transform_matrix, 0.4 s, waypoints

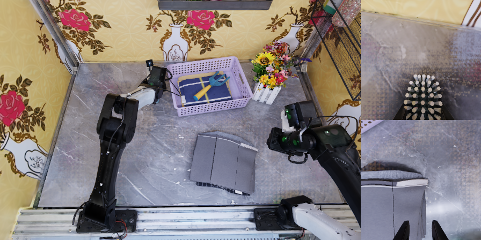R 217 -264 161, 38 8 -92, -23 -96 -18, 27. L 612 176 14, 76 17 -63, 23 -97 1, 34. Camera -86 44 839, 51 0 -86, -1 -100 -1
right matrix: 0.898 -0.230 0.376 0.217 -0.278 -0.957 0.079 -0.264 0.342 -0.175 -0.923 0.161; gripper: 0.027
left matrix: 0.610 0.225 0.759 0.612 0.146 -0.974 0.172 0.176 0.778 0.006 -0.628 0.014; gripper: 0.034

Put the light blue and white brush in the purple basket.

right gripper: 0.028
left matrix: 0.625 0.225 0.747 0.605 0.144 -0.974 0.173 0.174 0.767 0.000 -0.642 0.048; gripper: 0.000
